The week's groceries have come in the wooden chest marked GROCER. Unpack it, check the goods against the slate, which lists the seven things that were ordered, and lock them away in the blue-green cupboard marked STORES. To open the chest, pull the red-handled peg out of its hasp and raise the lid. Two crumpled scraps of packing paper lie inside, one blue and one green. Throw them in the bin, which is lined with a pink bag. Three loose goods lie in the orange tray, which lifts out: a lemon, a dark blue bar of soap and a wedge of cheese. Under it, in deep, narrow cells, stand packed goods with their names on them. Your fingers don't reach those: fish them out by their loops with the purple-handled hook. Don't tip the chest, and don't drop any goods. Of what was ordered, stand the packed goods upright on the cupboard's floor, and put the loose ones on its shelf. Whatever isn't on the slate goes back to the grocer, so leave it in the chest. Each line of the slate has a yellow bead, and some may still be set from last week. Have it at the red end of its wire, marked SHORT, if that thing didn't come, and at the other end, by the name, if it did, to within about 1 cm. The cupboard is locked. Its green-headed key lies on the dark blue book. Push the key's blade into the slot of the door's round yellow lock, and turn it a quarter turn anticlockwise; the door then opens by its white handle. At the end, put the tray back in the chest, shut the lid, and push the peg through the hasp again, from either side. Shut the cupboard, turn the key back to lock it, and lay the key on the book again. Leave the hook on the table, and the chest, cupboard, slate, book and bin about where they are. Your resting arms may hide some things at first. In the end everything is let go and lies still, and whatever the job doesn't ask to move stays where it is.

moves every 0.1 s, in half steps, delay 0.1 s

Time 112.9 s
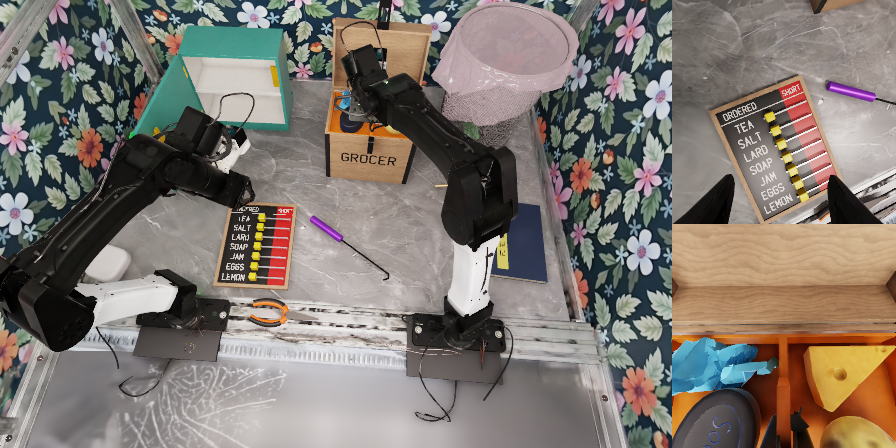C563 R527667412507574567600500490007 L455670353529590532589486457062

hold
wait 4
R500480502
R500460502
R500436502
R500418502
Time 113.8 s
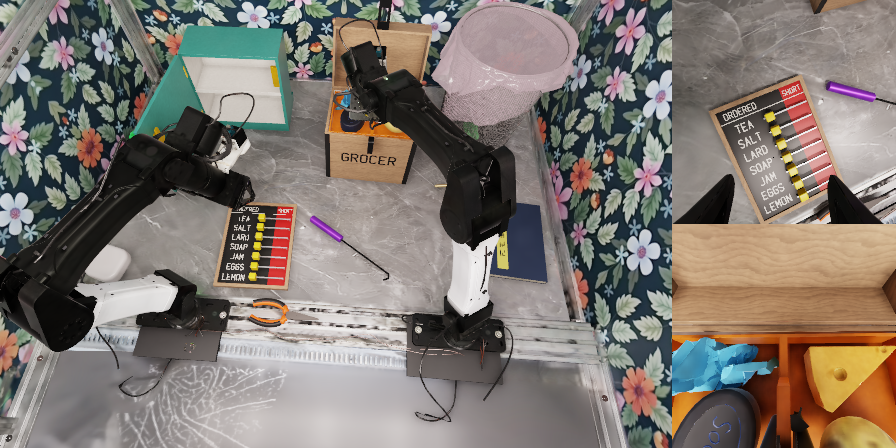C563 R527664412508575565600497491007 L455670353529590532589486457062

R500388502504502504494
R500370502504502504494
R500408500
R504456492
R507506488494502498494
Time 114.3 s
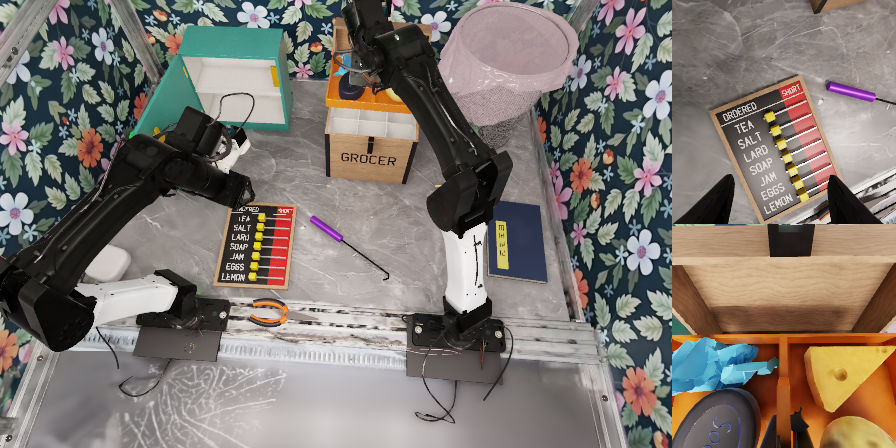C563 R527642414506572569600500491007 L455670353529590532589486457062

R504516494494502500494
R496504504
R493500508504500506494
R493498508504500506494
R493496508504500506494
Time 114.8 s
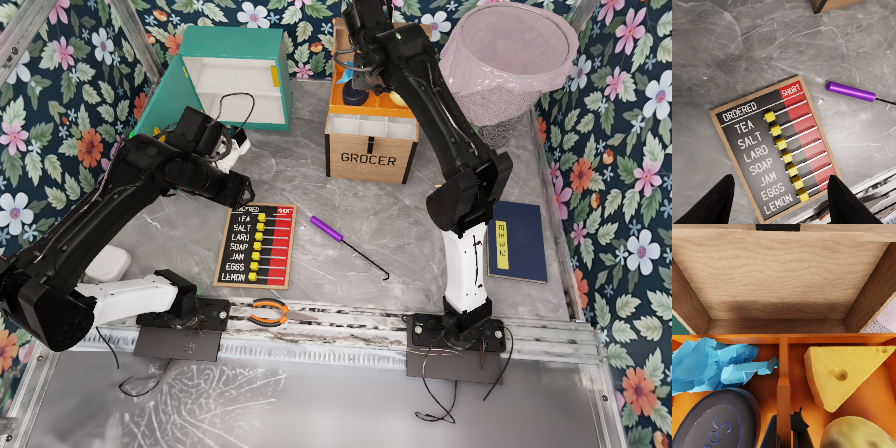C563 R528646412509576565600496491007 L455670353529590532589486457062

R493488508506500506494
R493488508506500506494
R494490504504500506494
R496492502
R498494500
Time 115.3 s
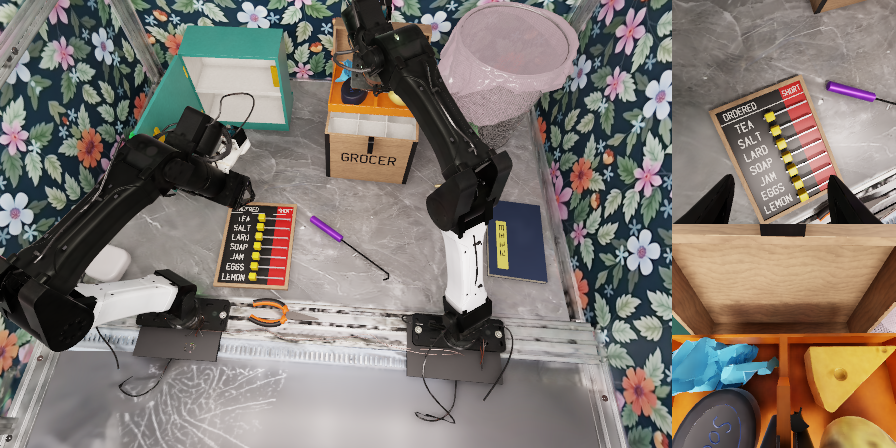C563 R527645413508574567600498491007 L455670353529590532589486457062

R498496498
R498496498
R500496498
R500496498
R500496498
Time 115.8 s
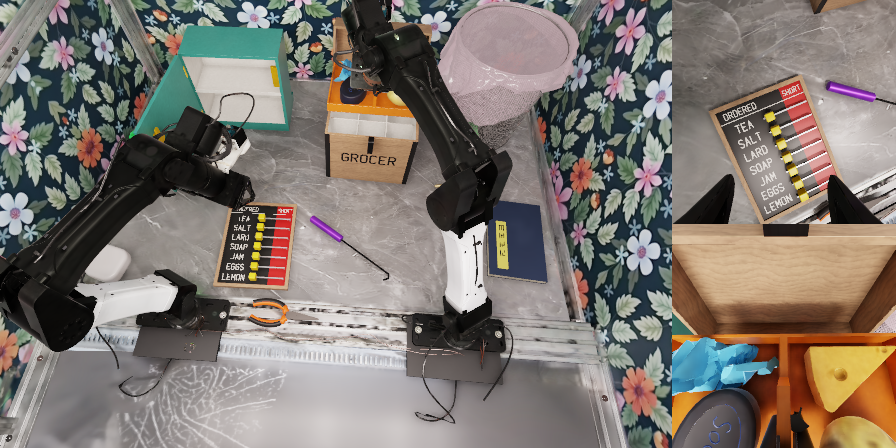C563 R527645413507574567600499491007 L455670353529590532589486457062

R502496498
R502496498
R502496498
R500496498
R508496469
R514498441
R523496414
R514480433
R506472438510500503494
R506482438508500504494
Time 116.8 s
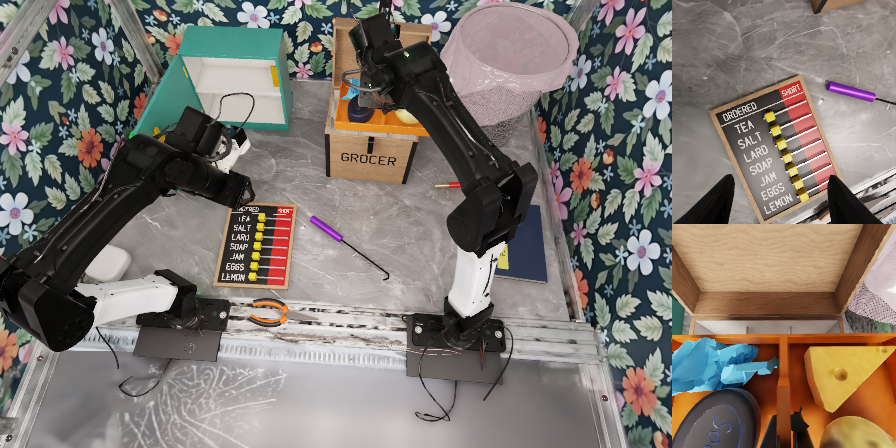C563 R530645401506575565600500491007 L455670353529590532589486457062

R513500421
R514500439
R516496439504504498494
R520498435504504496494
R525508416502504494494
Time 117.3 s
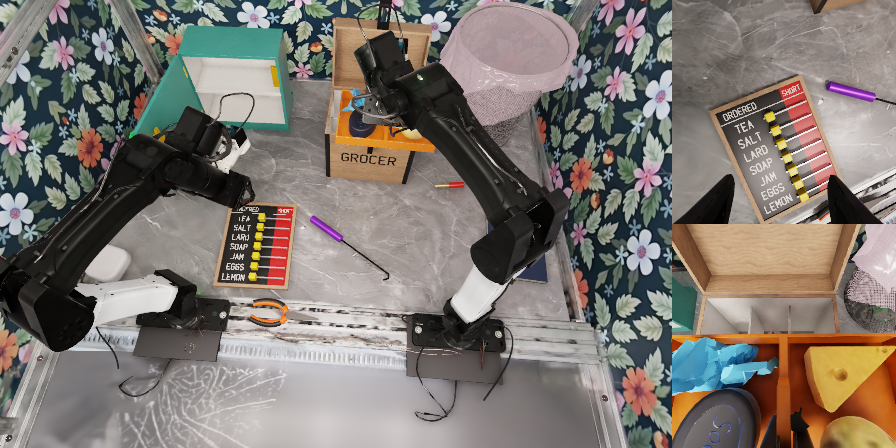C563 R532645387504575566600502492007 L455670353529590532589486457062

R520504437502504494494
R522502437502506494494
R526506432500506492494
R531516416497506490494
R528514432495504490494
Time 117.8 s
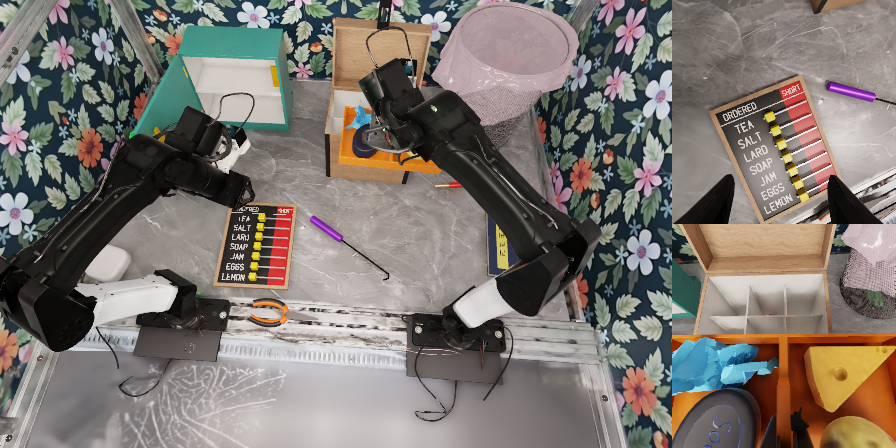C563 R534644373501574567600505493007 L455670353529590532589486457062

R534516432497506488494
R536522430497508488494
R537532414495508486494
R532526434495508486494
R535544452495514486494
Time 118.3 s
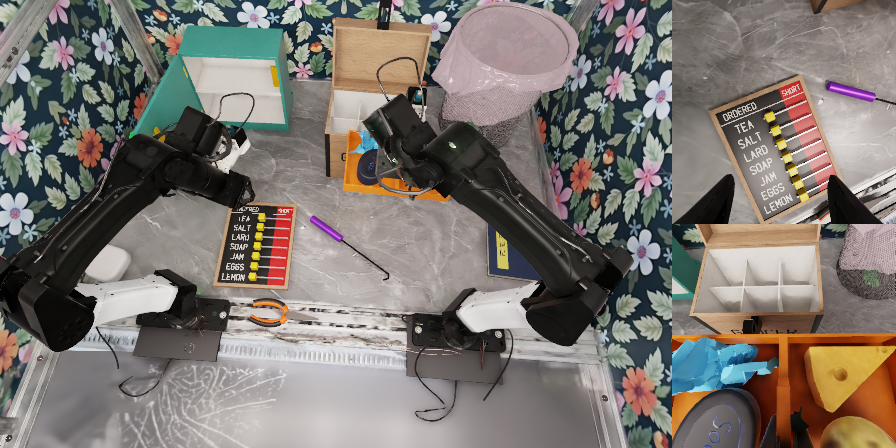C563 R536645358499574567600507494007 L455670353529590532589486457062

R536570466497522484494
R534592464495522482494
R527594480497524486494
R522588501503526490494
R519586517507528492494
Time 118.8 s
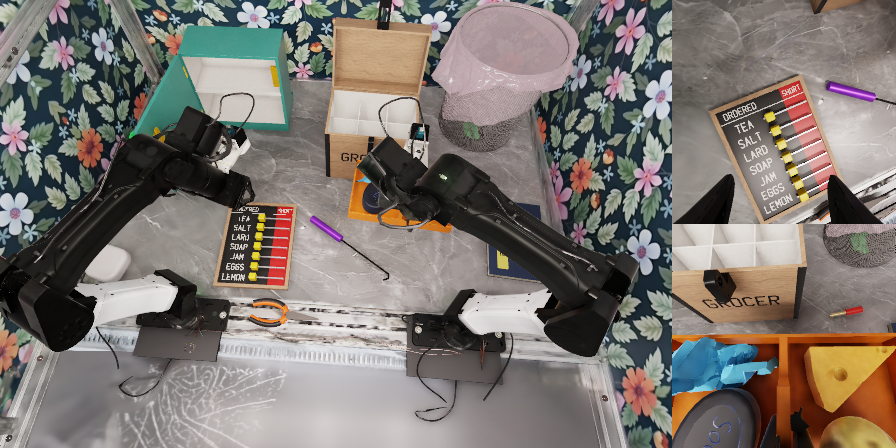C563 R540660352508577563599503484007 L455670353529590532589486457062

R515560517507522490494
R513562517507520490494
R513572521505522488494
R519594519503524484494
R521576513501520482494
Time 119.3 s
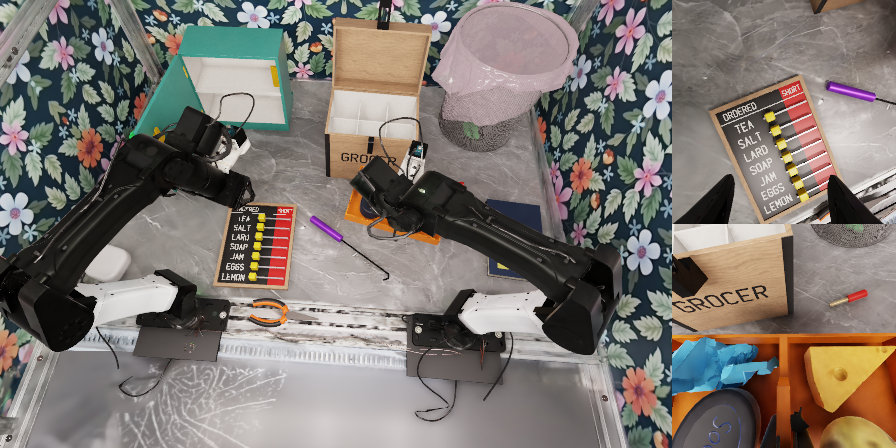C563 R539673354513576563596506473007 L455670353529590532589486457062

R521572513503520486494
R521572517505520486494
R525590517503522484494
R527576510501518482494
R529566508503516482494
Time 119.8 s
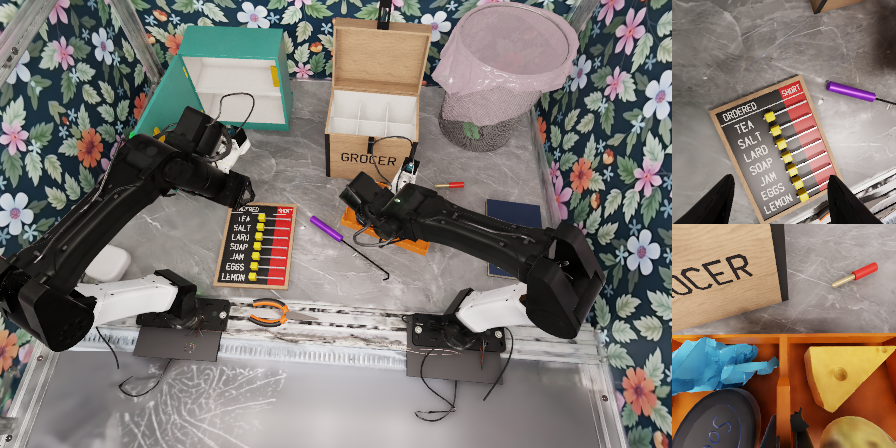C563 R538688356519577561593505464007 L455670353529590532589486457062

R529554508505514484494
R530552506503512482494
R534552500501510480494
R534546498501508478494
R536542498501508478494
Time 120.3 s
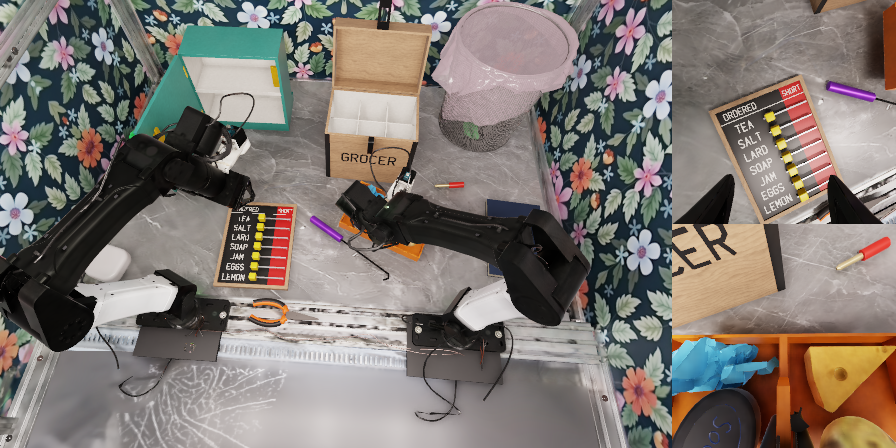C563 R537696358520577561591509460007 L455670353529590532589486457062

R536534496499506478494
R538530496499506476494
R538530494499504476494
R540534492499504476494
R541538489496504474494
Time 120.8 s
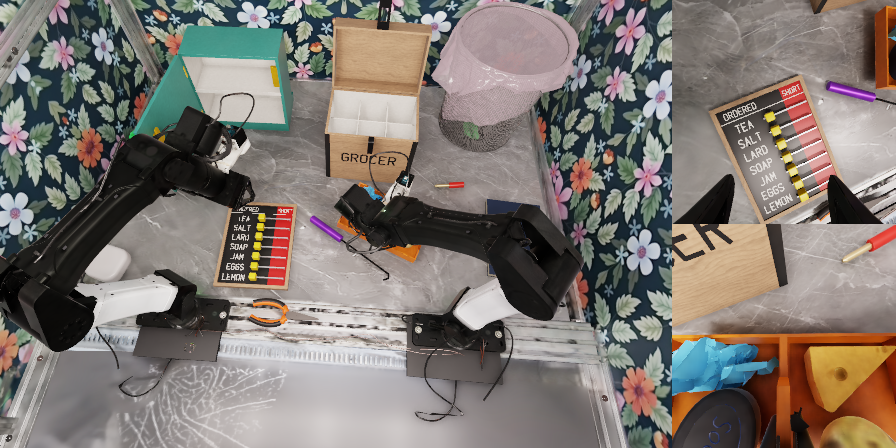C563 R537699358519576562591510459007 L455670353529590532589486457062

R542536491496504474494
R540530492496504474494
R542522491499504476494
R542518491499504476494
R541518489496504474494
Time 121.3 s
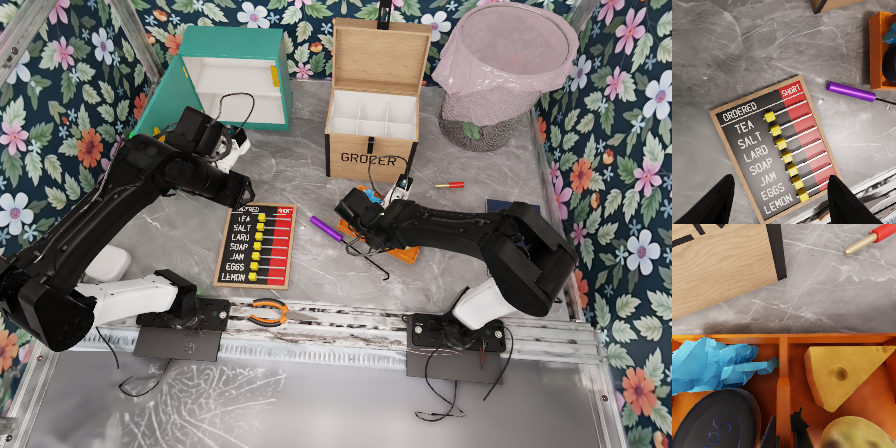C563 R537702358519576562591510459007 L455670353529590532589486457062

R543518489496504474494
R543518489496504474494
R539514490497504476494
R531510490497502482494
R520504493497502488494
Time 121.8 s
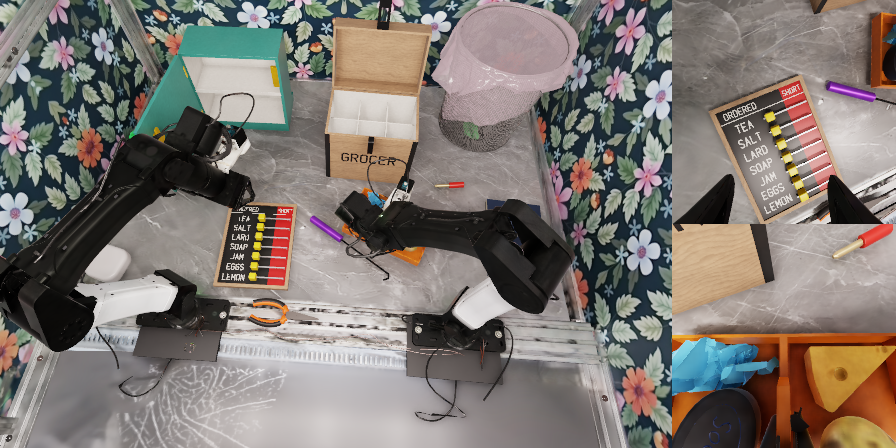C563 R541704358526575561590503458007 L455670353529590532589486457062

R512500495500500494494
R506498498
R502500500
hold
hold
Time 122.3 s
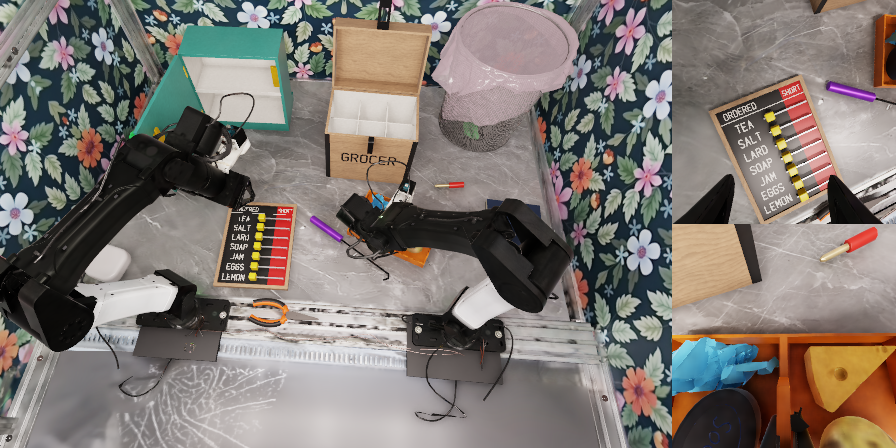C563 R542704357529574561590500457007 L455670353529590532589486457062

hold
R498498500500500500528
R498498500500500500528
R496500500498500502521
R492504496
R492504496494498504500
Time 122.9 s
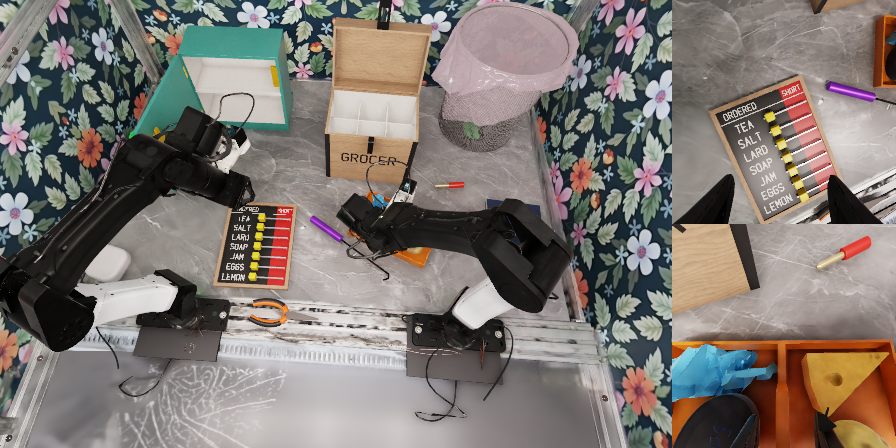C563 R543703358531572562590499457034 L455670353529590532589486457062

R492504496496498504500
R492504496496498504500
R492504496496498504500
R492504496
R494502498
R494476494
R493450490
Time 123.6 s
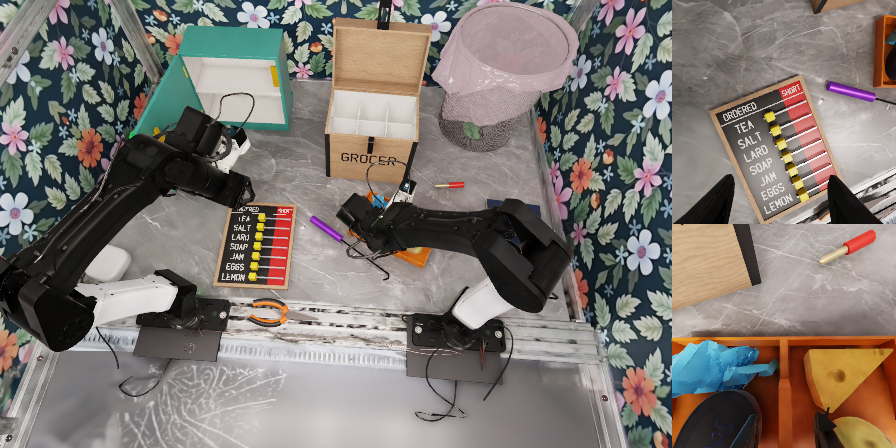C563 R542703357529574561590500457034 L455670353529590532589486457062

R495426486
R499422482
R504428494496498494500
R509432511492496493500
R511440523492494493500
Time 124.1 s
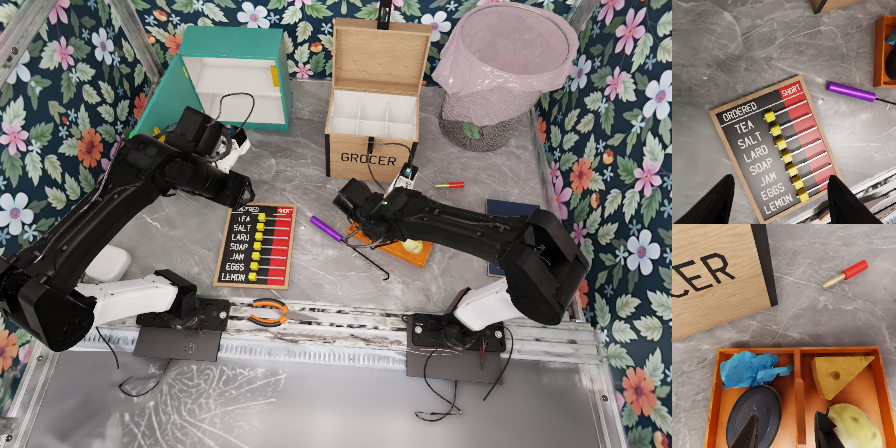C563 R539687359525574563591505458034 L455670353529590532589486457062

R512442535492490493500 L524508501504502500500
R509444542492486493500 L550514501508506500500
R503442548492482493500 L570522502510508499500
R498458536494484492500 L555522507508504500500
R496464538492482493500 L553522513510500497500
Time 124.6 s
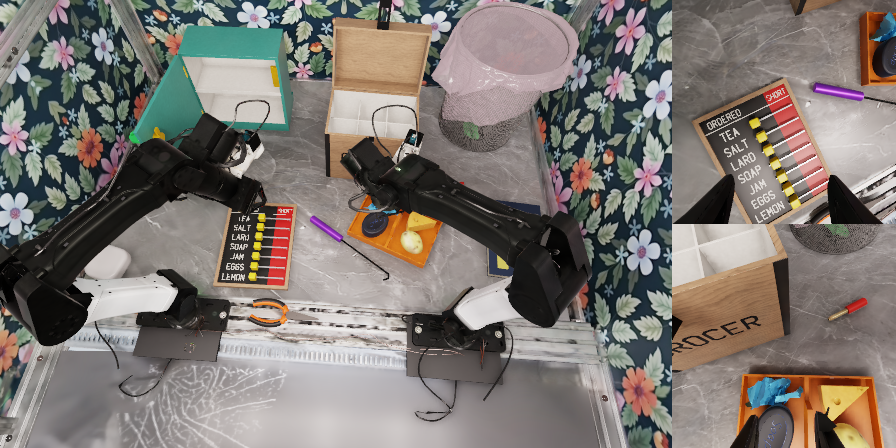C563 R540672369522574564592506461034 L463673352532590531586487450062

R493468543489482491500 L559520514512500497500
R489458555490482493500 L575524511514504497500
R491466545492484494500 L559520512512502497500
R487470543492482494500 L557520515512500495500
R483472547490482493500 L561518516514500495500
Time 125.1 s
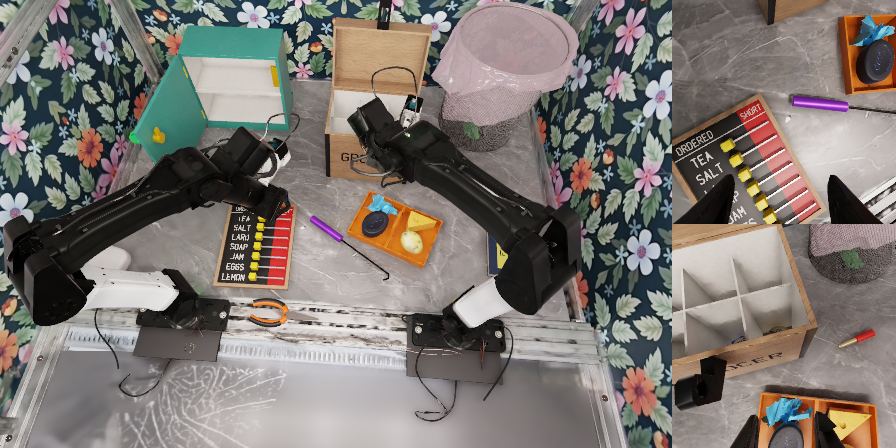C563 R538663378518575564595505469034 L474676353534588535584489446062

R478462559490480493500 L575522513514504495500
R481472547492484494500 L561520510512502497500
R479476545492482494500 L561518512514502497500
R475478548490482495500 L563516512516502495500
R468470562490480495500 L575522511516504495500
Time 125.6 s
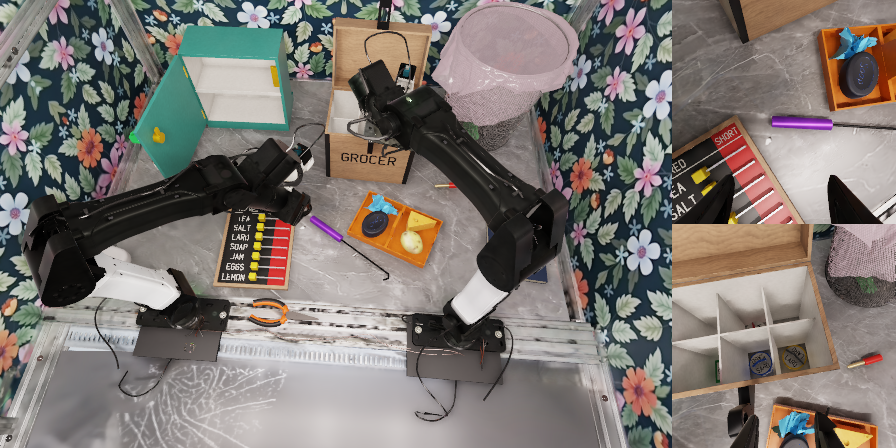C563 R534653389513576564597503477034 L487680353536585537580492441062

R473480548492484494500 L561516512514502495500
R471484544492484494500 L563514512514502495500
R469486546490482493500 L567508514516502493500
R460476561490482495500 L581510511516506493500
R471490548490484495500 L569500514515504491500
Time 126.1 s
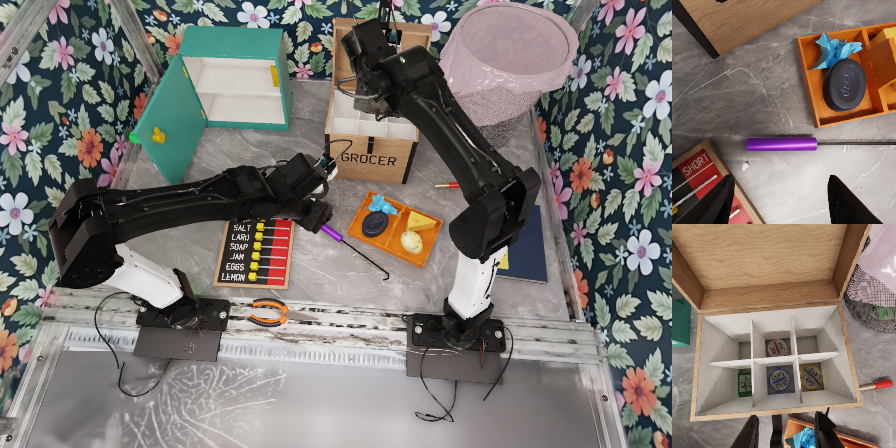C563 R527644401507576564599503485034 L498687353537584539577495436062

R485508519490488493500 L577494517517504489500
R500524496488492493500 L583492517519504489500
R500522496490496495500 L591498514519506489500
R496516502494498496500 L571496512515504491500
R496514506 L559492512515504491500
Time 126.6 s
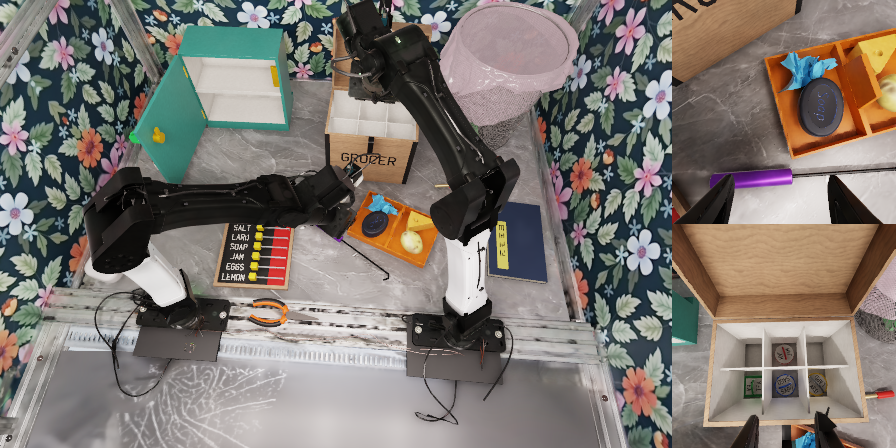C563 R526643403506579561599501489034 L511691353541581542574498432062

R494516508 L555486515513502491500
R496516508 L555488513513504491500
R496512506 L551492509514504493500
R498506504 L541494508512504495500
L538492506512504495500
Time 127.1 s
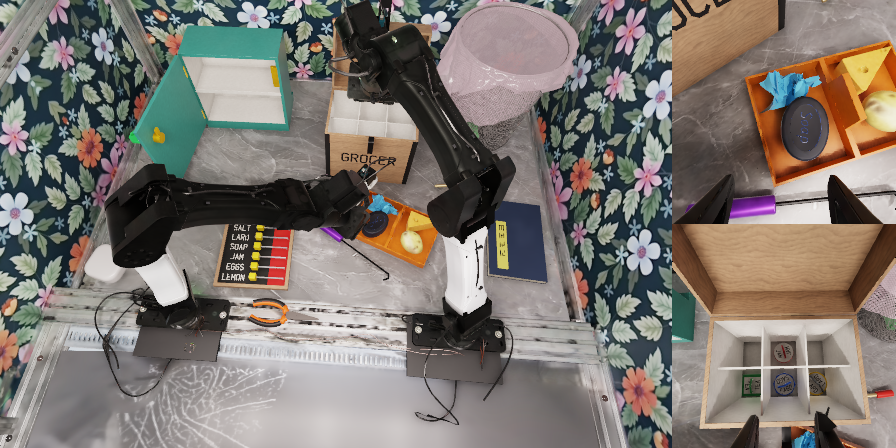C563 R525645403507580560599499490034 L518693354543579544572498431062

L537488508512504493500
L534488506512502493500
L534490506510502495500
L532490506510502495500
L526488506510502495500
